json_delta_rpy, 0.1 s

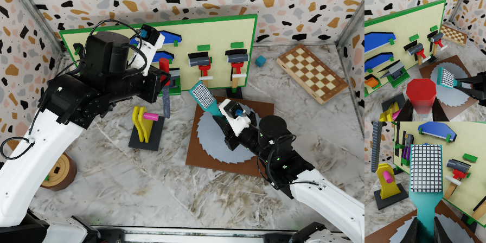R 325 -75 202, 70 67 -26, 71 -69 11, 22. L 359 68 346, 60 -52 -61, -55 -82 15, 24. Camera -13 -21 860, 44 7 -90, 3 -100 -6

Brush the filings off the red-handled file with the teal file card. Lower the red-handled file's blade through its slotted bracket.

{"right": {"position": {"x": -16.5, "y": 14.3, "z": -7.3}, "rotation": {"roll": -1.9, "pitch": 2.3, "yaw": 2.2}, "grip": 0.00}, "left": {"position": {"x": 13.9, "y": 20.9, "z": 0.6}, "rotation": {"roll": 0.7, "pitch": -0.4, "yaw": 3.7}, "grip": 0.00}}
